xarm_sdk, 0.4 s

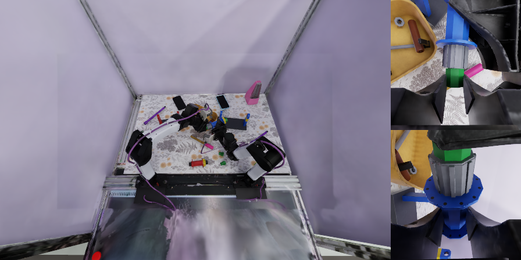R 355 -121 151, 89 44 -9, 7 5 100, 34. L 314 -30 155, 26 -72 -64, -88 -45 15, 27. Camera -174 11 958, 51 2 -86, 1 -100 -2
right.set_servo_cartesian([355.3, -120.9, 151.0, 95.1, 1.0, 116.3])
right.set_gripper_position(328)
left.set_servo_cartesian([314.3, -30.4, 155.2, 167.1, -48.8, -52.9])
left.set_gripper_position(263)

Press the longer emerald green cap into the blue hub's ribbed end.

right.set_servo_cartesian([351.3, -110.0, 158.7, 93.7, 0.5, 119.3])
right.set_gripper_position(0)
left.set_servo_cartesian([307.6, -18.8, 162.5, 166.5, -51.0, -52.4])
left.set_gripper_position(407)
